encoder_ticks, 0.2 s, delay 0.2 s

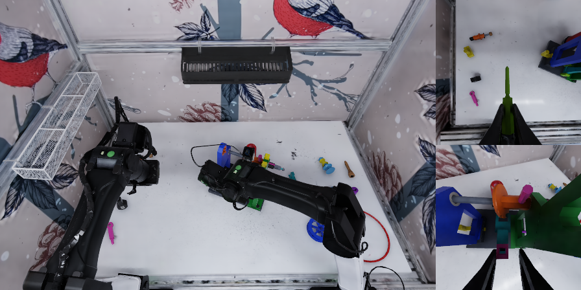R joints 57 115 101 -67 45 74, 323 -22 168, 64 -29 -71, -38 -93 5, 35. L joints -6 74 81 -71 -2 -5, 287 278 249, 42 0 -91, 0 -100 0, 15. Camera -126 71 876, 65 0 -76, -1 -100 0
2702,3357,3193,1288,2560,2893,35,1985,2888,2965,1240,2030,1988,15

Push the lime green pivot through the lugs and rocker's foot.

2685,3347,3163,1360,2559,2858,36,1985,2888,2965,1240,2030,1988,9
